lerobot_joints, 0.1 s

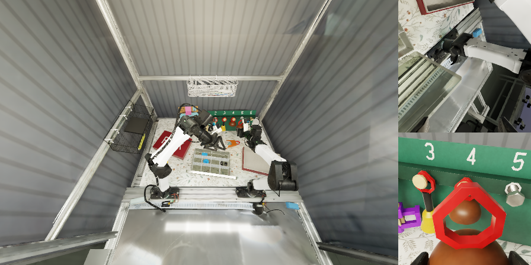R joints -2 79 46 13 -12 -7, 432 -282 203, 92 18 -35, 21 -98 4, 67. L joints -50 104 132 -88 43 -34, 152 -55 364, -29 -71 -63, -34 -54 77, 62. Camera -147 49 897, 61 1 -79, -1 -100 -2
{"right_j1.pos": -2.4, "right_j2.pos": 78.9, "right_j3.pos": 45.5, "right_j4.pos": 13.2, "right_j5.pos": -12.1, "right_j6.pos": -7.4, "right_grip.pos": 71, "left_j1.pos": -49.9, "left_j2.pos": 104.3, "left_j3.pos": 132.1, "left_j4.pos": -87.8, "left_j5.pos": 43.2, "left_j6.pos": -33.6, "left_grip.pos": 66}

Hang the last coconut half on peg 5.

{"right_j1.pos": -3.5, "right_j2.pos": 86.2, "right_j3.pos": 54.0, "right_j4.pos": 6.2, "right_j5.pos": -5.6, "right_j6.pos": -4.2, "right_grip.pos": 27, "left_j1.pos": -52.5, "left_j2.pos": 99.1, "left_j3.pos": 125.4, "left_j4.pos": -81.3, "left_j5.pos": 38.6, "left_j6.pos": -26.8, "left_grip.pos": 66}
